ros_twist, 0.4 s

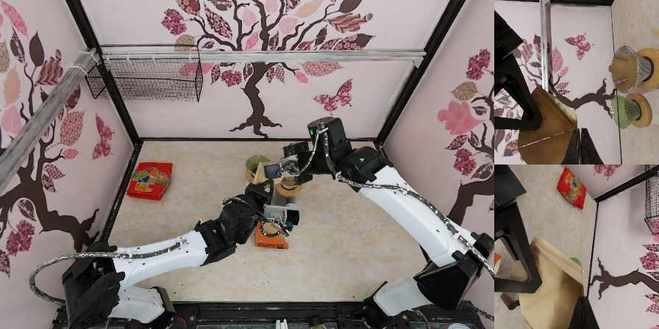R 318 -28 338, 49 65 -59, 66 17 73, 1. L 285 -8 285, 87 -48 -11, -10 4 -99, 1. Camera -152 57 885, 65 0 -76, 0 -100 0

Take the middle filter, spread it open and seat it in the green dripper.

right_twist: {linear: {x: -0.005, y: 0.020, z: 0.005}, angular: {x: -0.06, y: 0.03, z: -0.19}}
right_gripper: {position: 0.000}
left_twist: {linear: {x: 0.000, y: -0.006, z: -0.010}, angular: {x: 0.17, y: -0.08, z: 0.12}}
left_gripper: {position: 0.000}
